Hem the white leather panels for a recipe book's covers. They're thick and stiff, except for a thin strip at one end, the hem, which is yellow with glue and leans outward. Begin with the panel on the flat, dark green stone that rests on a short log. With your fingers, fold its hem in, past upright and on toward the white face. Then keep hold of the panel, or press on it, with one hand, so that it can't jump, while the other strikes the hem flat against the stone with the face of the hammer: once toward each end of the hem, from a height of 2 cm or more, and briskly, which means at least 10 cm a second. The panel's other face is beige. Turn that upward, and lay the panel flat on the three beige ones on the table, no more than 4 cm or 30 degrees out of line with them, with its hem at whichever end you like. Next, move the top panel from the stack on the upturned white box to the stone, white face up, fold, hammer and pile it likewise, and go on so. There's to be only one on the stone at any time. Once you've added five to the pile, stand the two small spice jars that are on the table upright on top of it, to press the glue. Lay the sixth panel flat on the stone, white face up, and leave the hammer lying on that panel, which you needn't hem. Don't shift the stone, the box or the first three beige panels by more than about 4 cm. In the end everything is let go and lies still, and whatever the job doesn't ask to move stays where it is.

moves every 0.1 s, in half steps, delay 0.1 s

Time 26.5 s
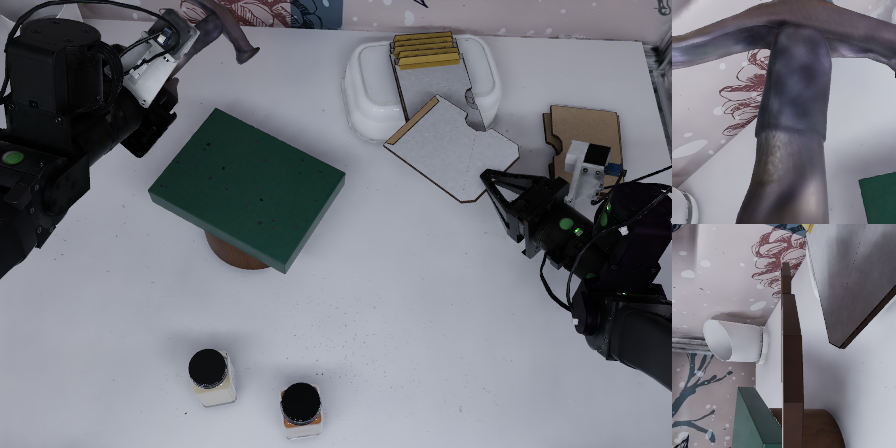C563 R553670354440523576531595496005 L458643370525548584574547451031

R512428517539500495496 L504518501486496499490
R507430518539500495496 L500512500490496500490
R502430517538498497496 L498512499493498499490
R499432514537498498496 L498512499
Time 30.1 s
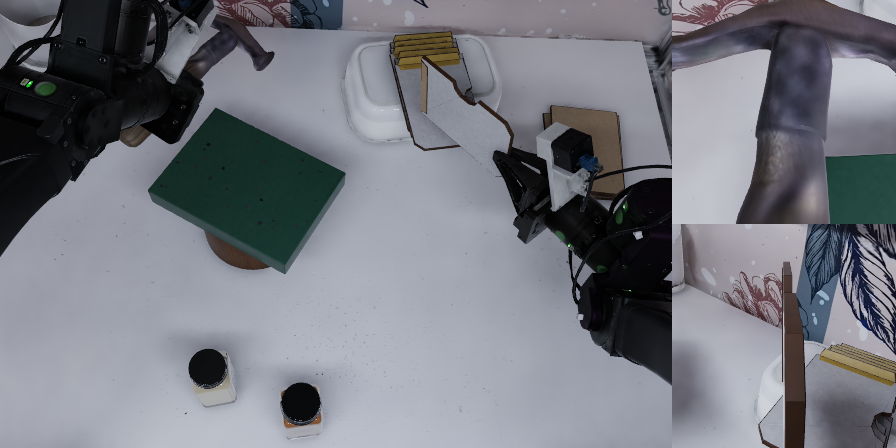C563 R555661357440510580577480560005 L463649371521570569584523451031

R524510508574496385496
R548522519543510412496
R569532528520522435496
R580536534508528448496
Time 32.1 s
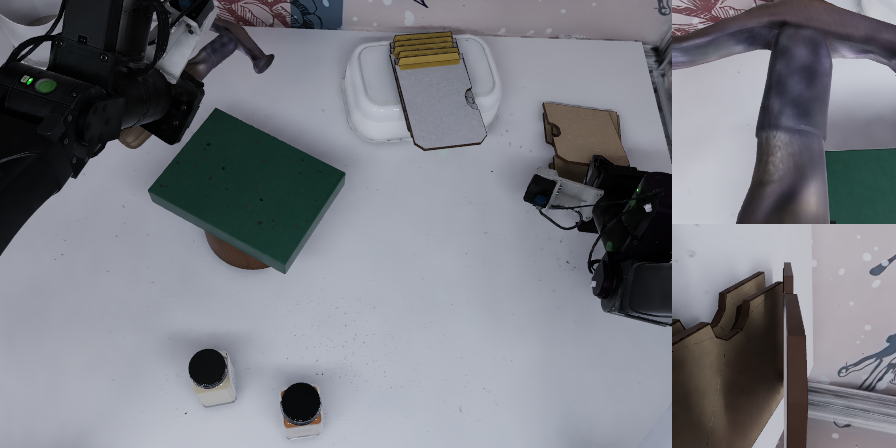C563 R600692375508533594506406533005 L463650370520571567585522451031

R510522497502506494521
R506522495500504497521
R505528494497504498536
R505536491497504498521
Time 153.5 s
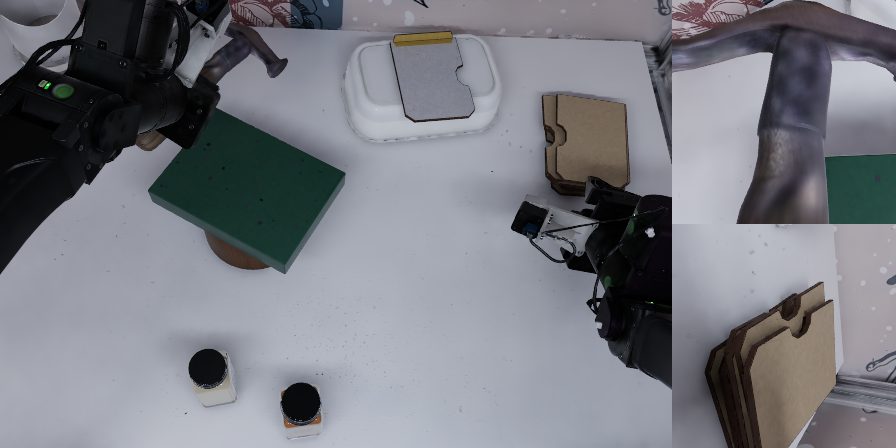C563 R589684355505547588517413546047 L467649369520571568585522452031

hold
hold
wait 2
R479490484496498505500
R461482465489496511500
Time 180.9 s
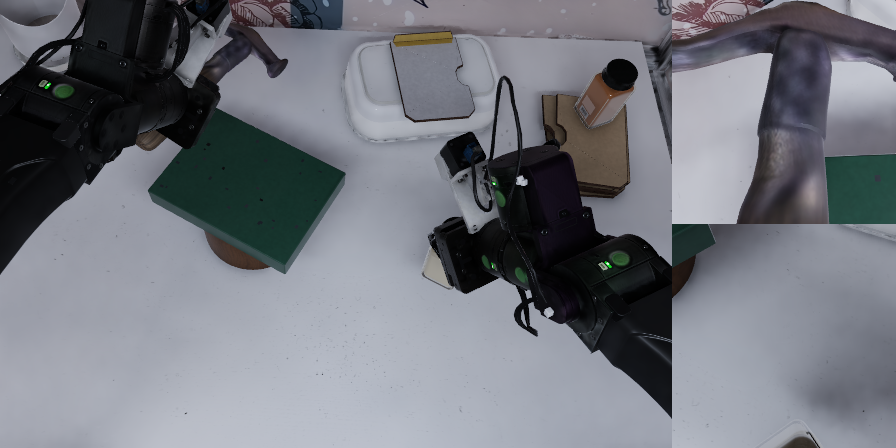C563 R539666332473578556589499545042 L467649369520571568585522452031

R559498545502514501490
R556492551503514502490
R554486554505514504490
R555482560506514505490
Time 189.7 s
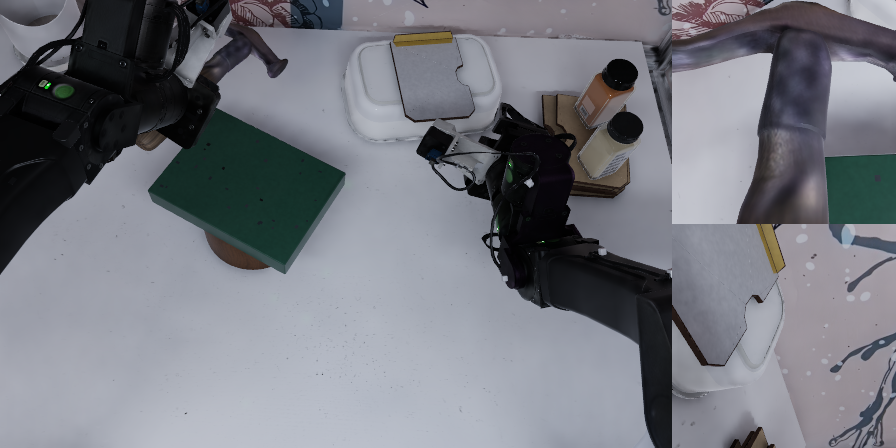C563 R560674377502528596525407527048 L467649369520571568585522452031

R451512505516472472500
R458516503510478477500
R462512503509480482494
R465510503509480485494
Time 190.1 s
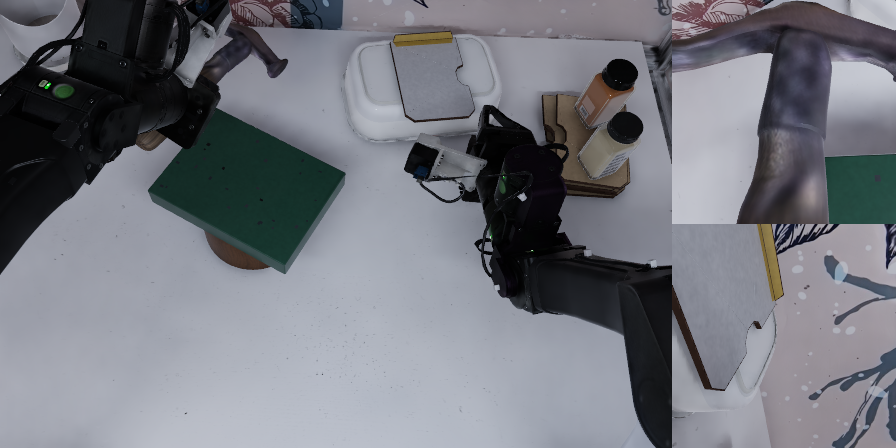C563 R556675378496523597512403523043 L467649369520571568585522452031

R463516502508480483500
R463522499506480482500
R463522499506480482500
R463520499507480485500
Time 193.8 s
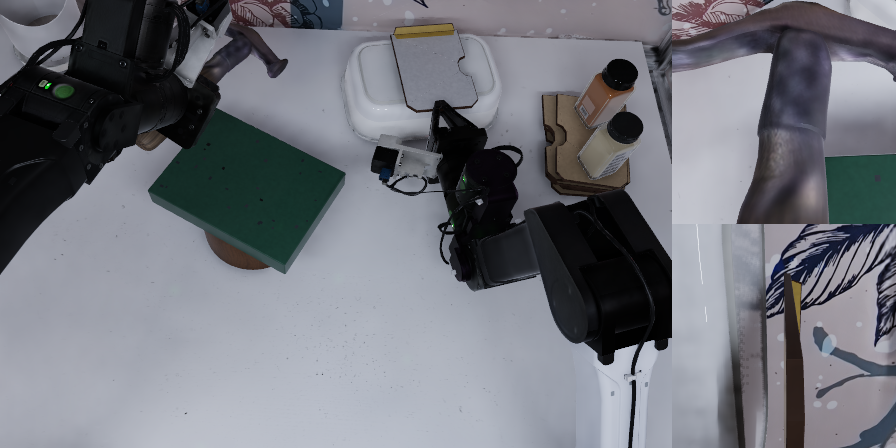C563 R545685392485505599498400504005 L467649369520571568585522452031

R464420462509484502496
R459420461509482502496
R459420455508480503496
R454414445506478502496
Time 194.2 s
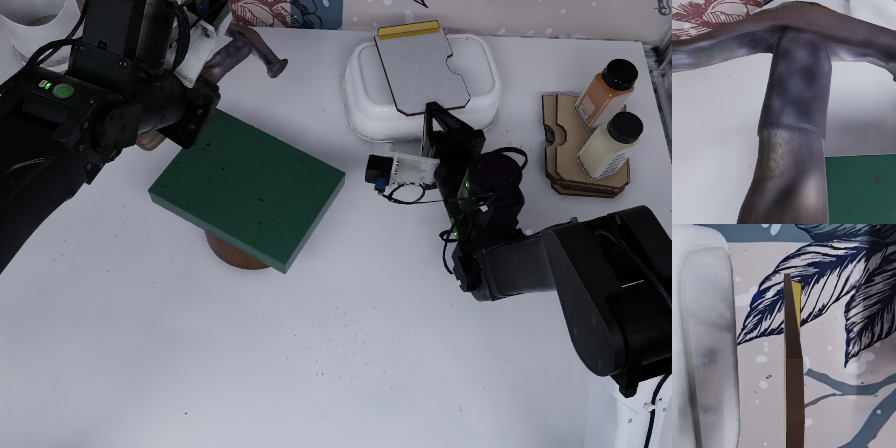C563 R540678385477505597497400505005 L467649369520571568585522452031

R445404440509472505496
R444408439509468505496
R443426436508462503496
R441442432504458501496
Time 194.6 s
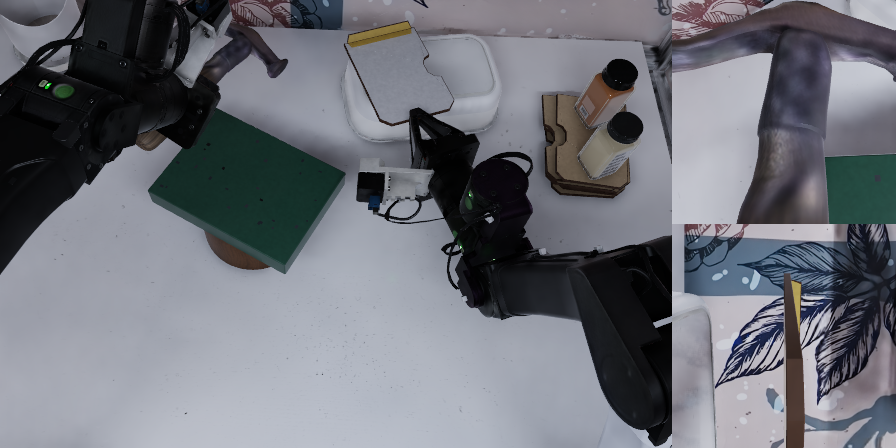C563 R532669376464504593498400504005 L467649369520571568585522452031

R438456429503452502496
R435460427503446502496
R435466424506444502496
R434468421506442502496
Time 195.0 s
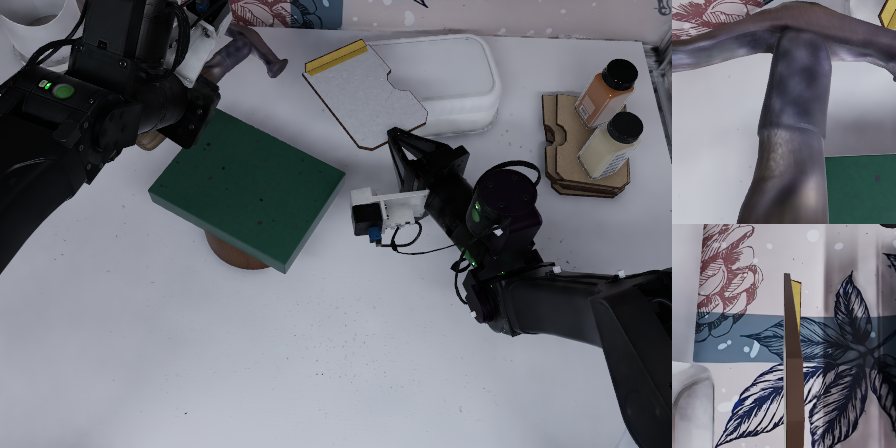C563 R523667366444506582497400505005 L467649369520571568585522452031

R434476421508444503496 L510506477496502495490
R434480421508448503496 L520512455493504489490
R439492422508456503496 L527516432492504484490
R442498428509464505496 L532508423492504478490
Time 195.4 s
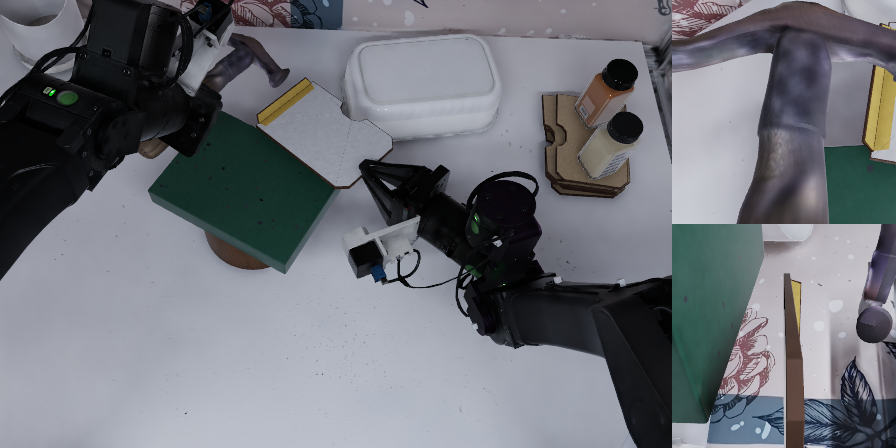C563 R514670355424508565496400507005 L468652366521573565584521450031

R462490451511476506496 L526488447497502480490
R468496463511482506496 L525482458499500479490
R475500470511486506496 L521488463499500482490
R473504469509488505496 L519500456496500482490
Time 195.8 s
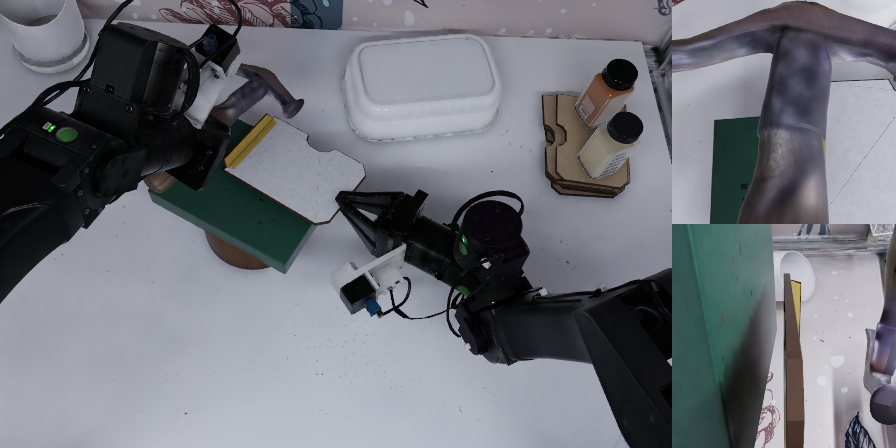C563 R508673346416507554496400506005 L471654358527573562584513448031

R477498474508490503496 L517498462497502485490
R487486487509494505496 L516494469497500485490
R494482495508498503496 L515490474498500486490
R497484500508500503496 L515492474500500487490
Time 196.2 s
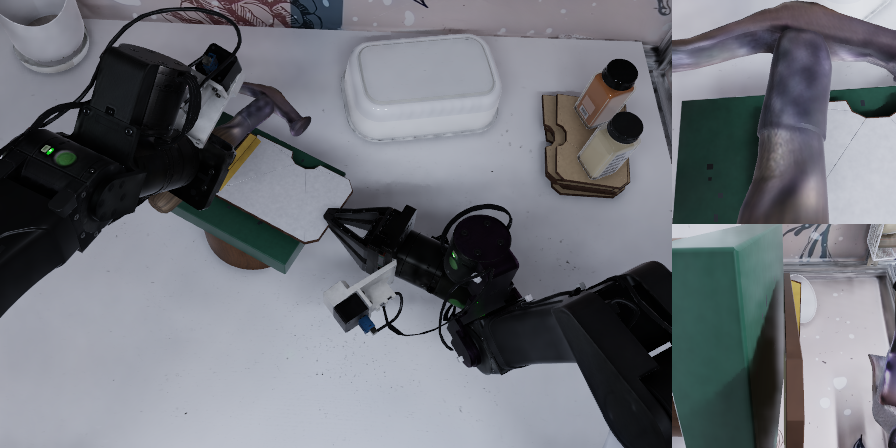C563 R504675342414506550496400505005 L473655352531574560584508447031

R499484502506500502496 L515494474499502489490
R499484502506500502496 L513494477499502489490
R499484502505500504496 L512494479499500489490
R499486502 L510494477499500489490
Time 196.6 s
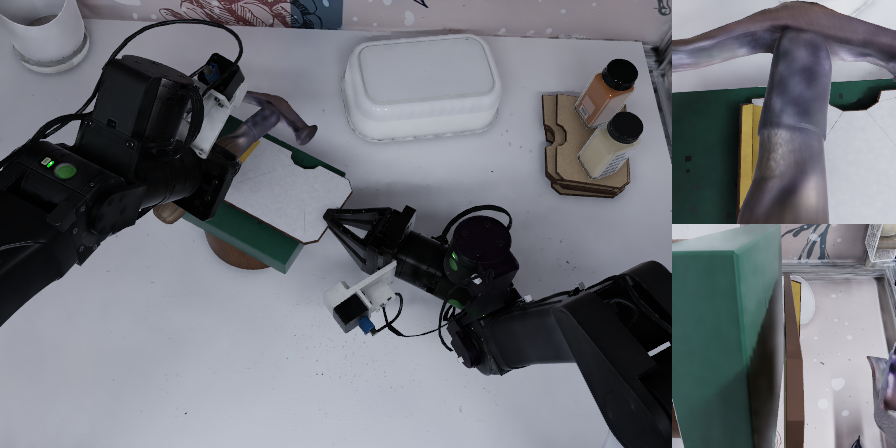C563 R504675342414505550496400504005 L475656349533574559584505446031

R499488502 L510494480500500490490
R499490502 L508490486499500492490
R499494502 L507490491501500493490
R499496502 L505490494501500493490
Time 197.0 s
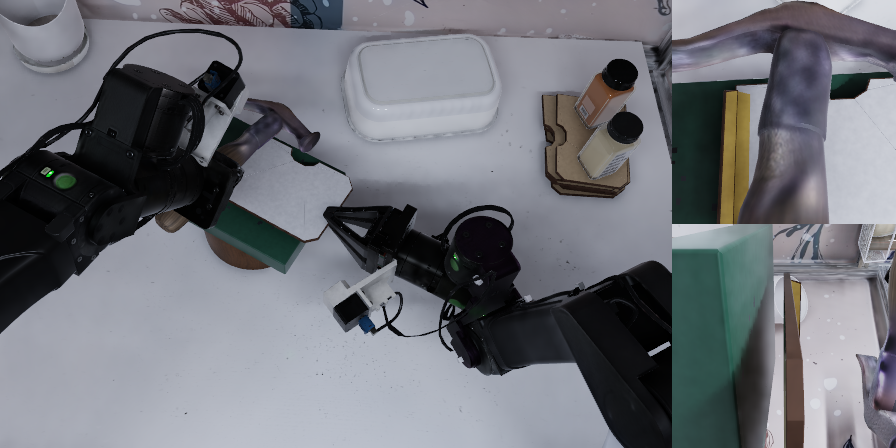C563 R504674342414504550497400502005 L476656347535574558584503446031

R499496502 L505490494502500494490
R499496502 L505490494502500494490
L503492492
L504494495
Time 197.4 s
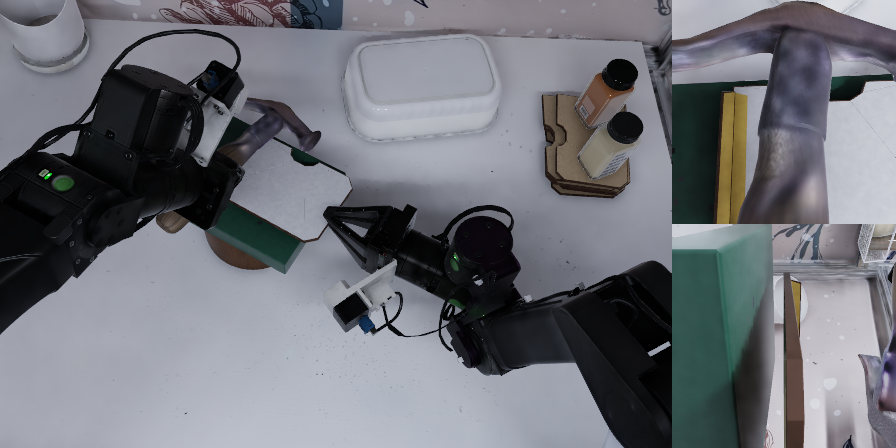C563 R504674342414504550497400502005 L476655347536573558584501446031

hold
hold
hold
hold
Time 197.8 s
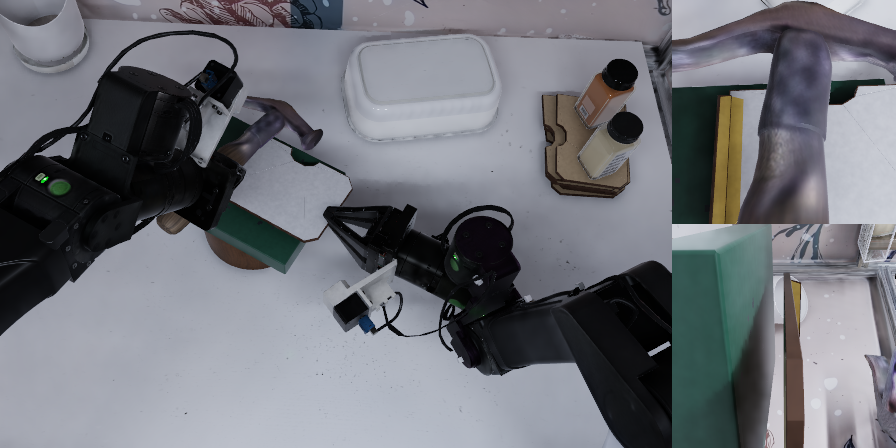C563 R504674342413504550497400502005 L476654346537572559584500447031

hold
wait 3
R495514504 L505516496
R489526507 L515528491
R491538508 L520540487
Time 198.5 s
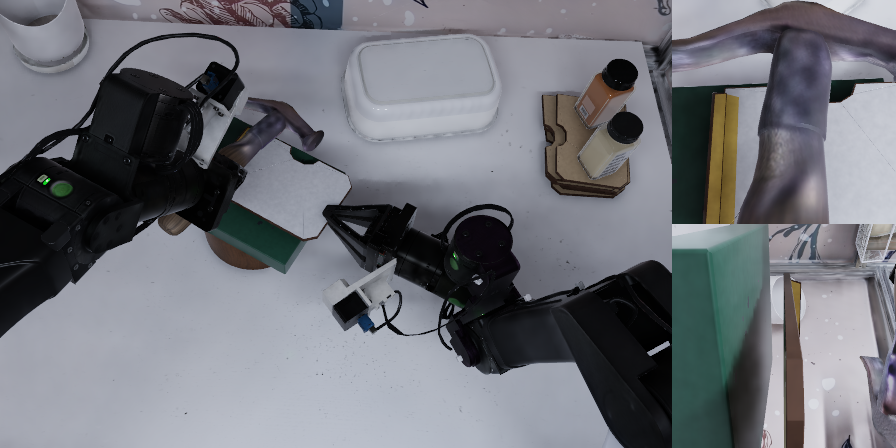C563 R504673342413503550498400502005 L477656346537572558584500446031

R496546505 L520538487
R502530504 L516534495
R503518502 L513530500506494499490
R502516501497502498516 L509532505506494499490
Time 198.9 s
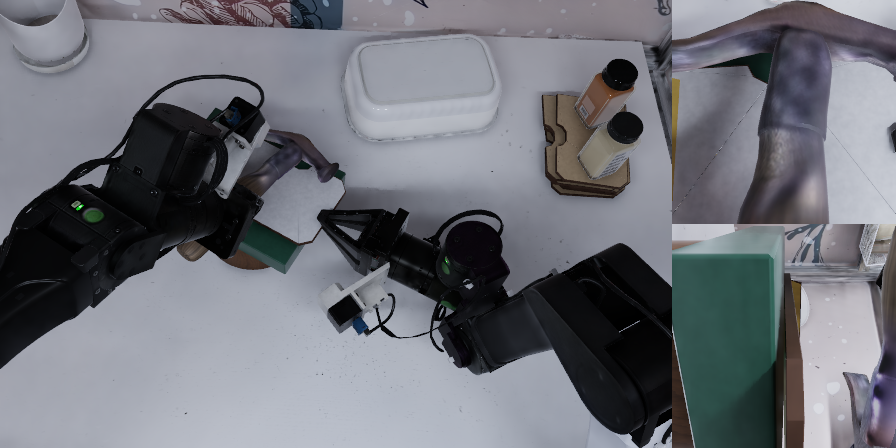C563 R503677343413502549498400501005 L481664342538574555583499444031

R502516501497502498516 L507536508506494499490
R502516501497502498519 L501540511506494499490
R504520501495502496507 L499544512504494501490
R507522498495502496506 L497540513504494501490
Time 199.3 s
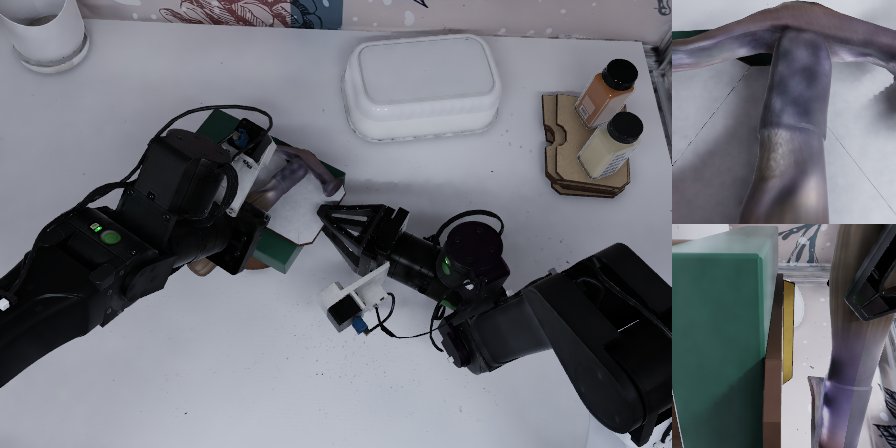C563 R502677343413500549499400499023 L483670341539573556583499444031

R512520494495502496500 L499536514504496501490
R524518486495502496500 L499524514
R537516478 L499516514
R554500469495500494500 L497512513500496503517
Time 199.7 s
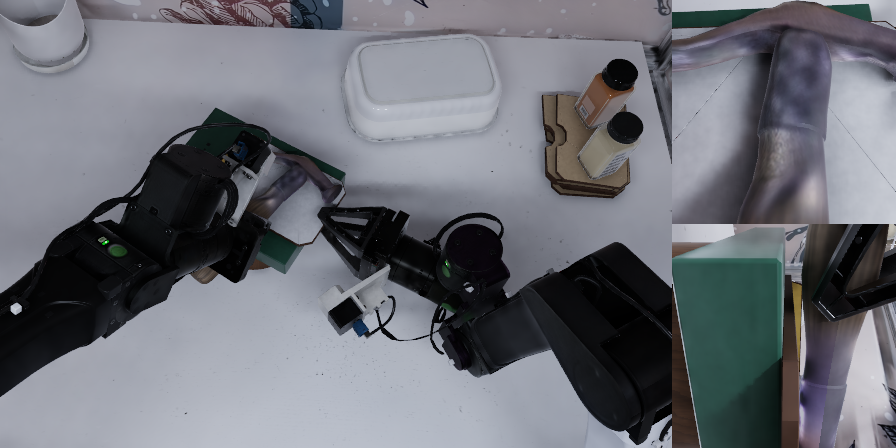C563 R503679342413502549498400501028 L483674341539572558583499445031

R570476465498500493500 L497514510499496504517
R567442463497500490500 L495516509498496506525
R557434463492498484500 L490526500494496508511
R547450463484496478500 L490530497491496511506
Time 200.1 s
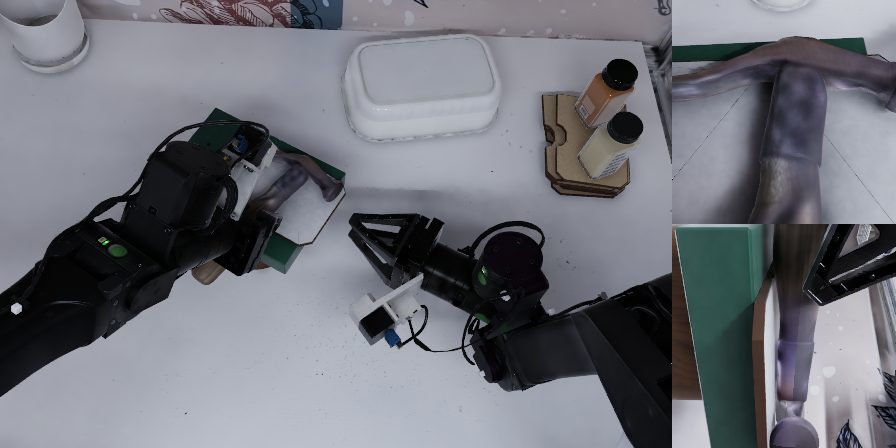C563 R513672338414503551496400500028 L484672343541568561583499445053

R532496472480496480500 L490520497491498508500
R516536482476496482500 L491510495492498507500
R507554491478496486500 L493470492495500504500
R506538495485498491500 L493436492
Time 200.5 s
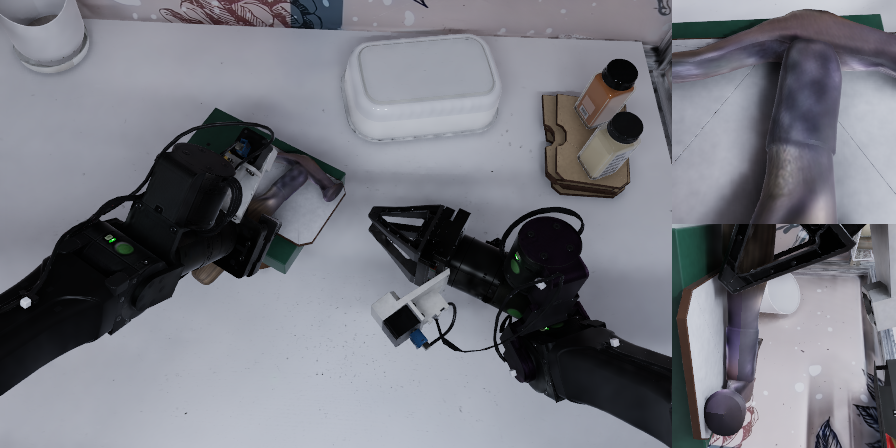C563 R517664335414509550491400502028 L483675343538571559584500446056

R505524496491498493500 L493432492
R507518498494500495500 L484430475
R506510499 L473440459
R503504500 L470444454495500504500
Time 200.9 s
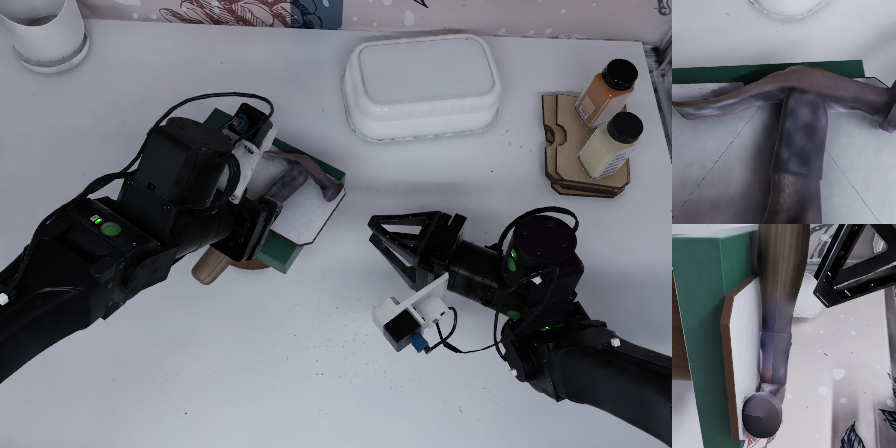C563 R517668334414514549488401507028 L483665343539570560584500446056

L477458464
L480468467
L482478468495500504500
L482476468
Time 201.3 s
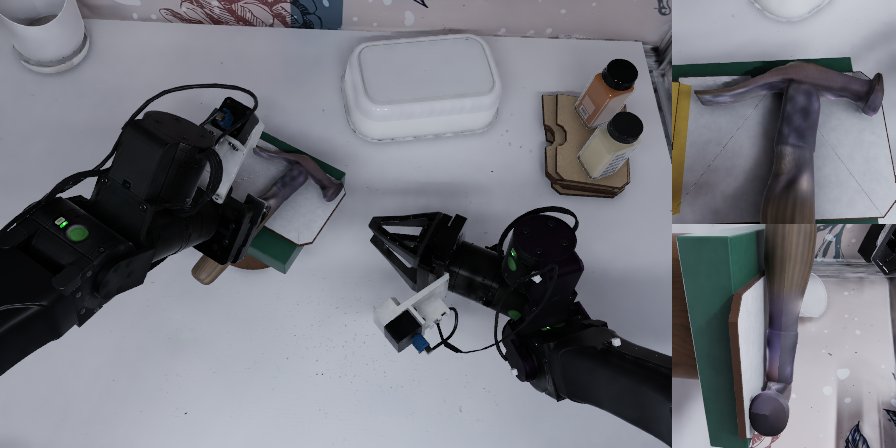C563 R517668334414515549487401508028 L480659339538571559584500446056

L485468471
L487468475
L486472476
L487476477
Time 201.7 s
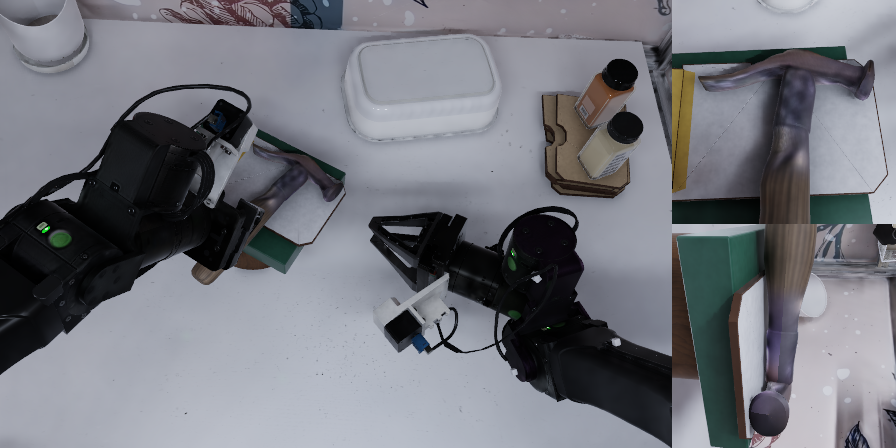C563 R517668334414515549487401508028 L479656336538572559584500446056

L487476477
L489474479
L491478483
L491482485
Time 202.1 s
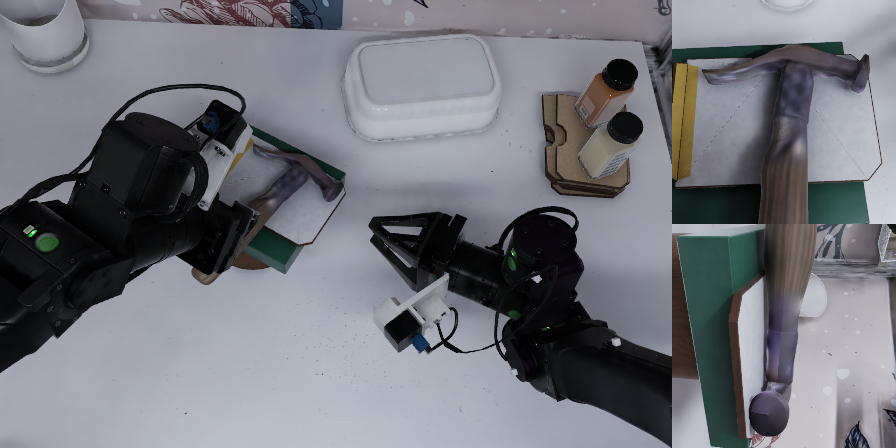C563 R517668334414515549487401508028 L478654335537572558584500446056

L493488489
L493488489
L495486491
L495486491
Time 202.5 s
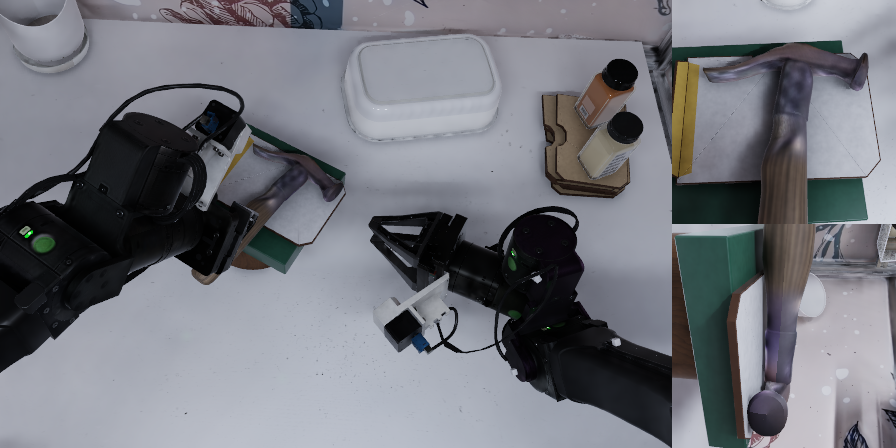C563 R517668334414515549487401507028 L478654334537572558584500446056

L496488492
L496492495
L498498496
hold
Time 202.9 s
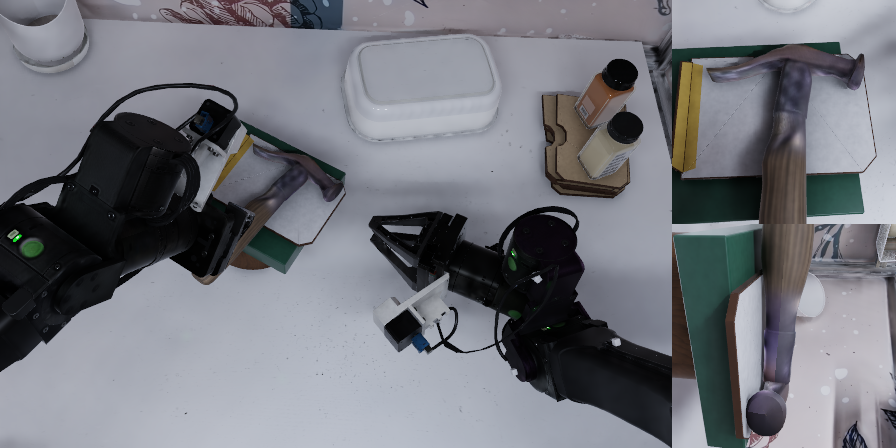C563 R517668334414515549487401507028 L477652333538572558584500446056

hold
hold
hold
hold
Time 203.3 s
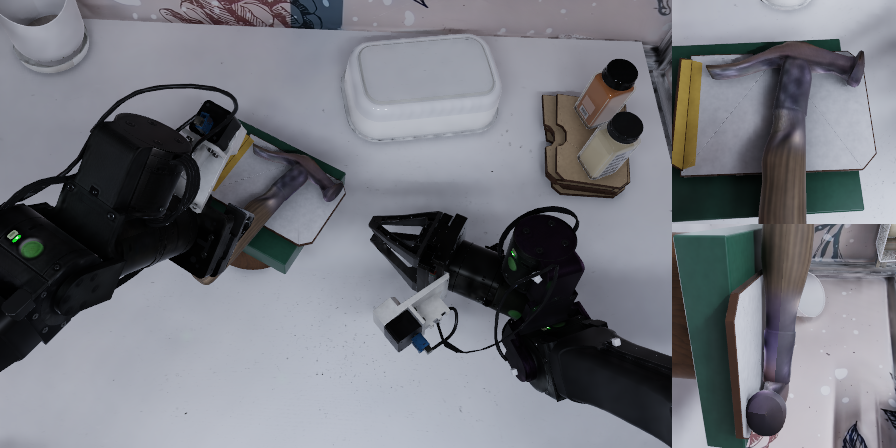C563 R517668334414515549487401507028 L477652333537572558584500446056

hold
hold
hold
hold
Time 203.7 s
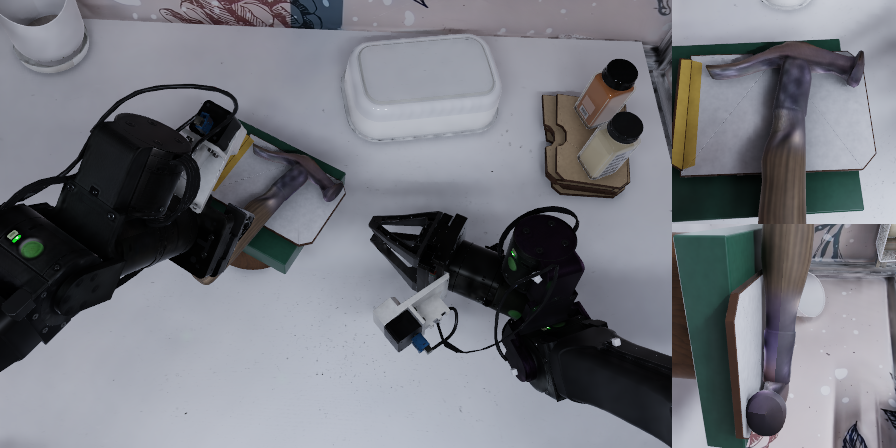C563 R517668334414515549487401507028 L477652333537572558584500446056

hold
hold
hold
hold
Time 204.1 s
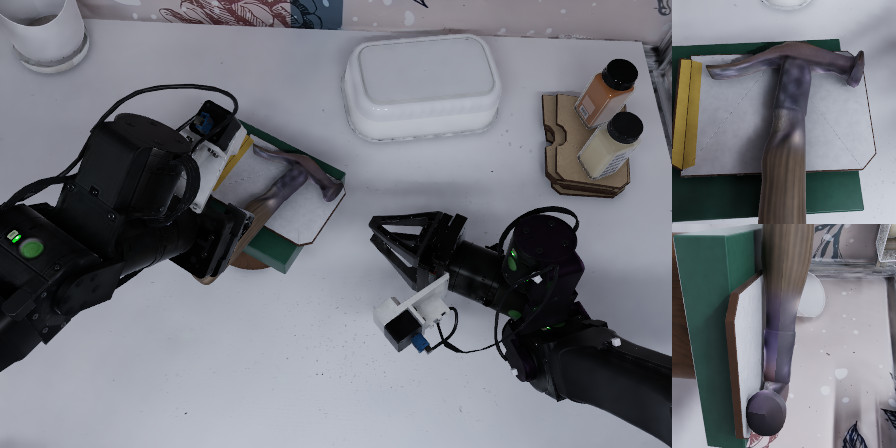C563 R517668334414515549487401507028 L477652333537572558584500446056

hold
hold
hold
hold
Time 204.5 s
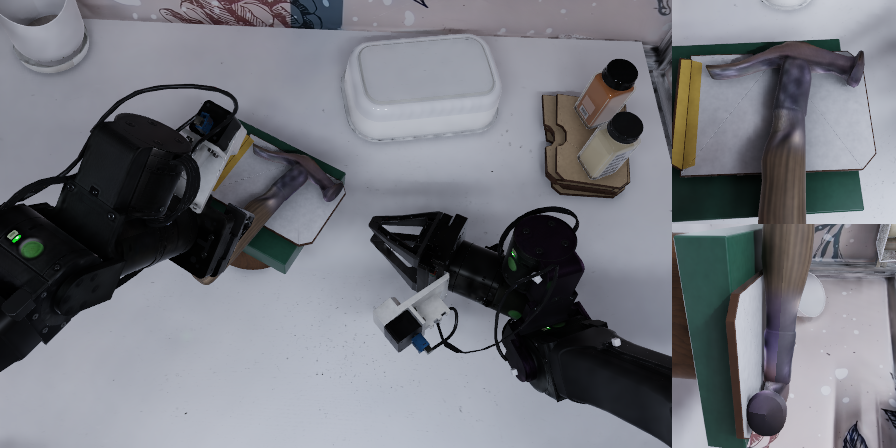C563 R517668334414515549487401507028 L477652333537572558584500446056

done
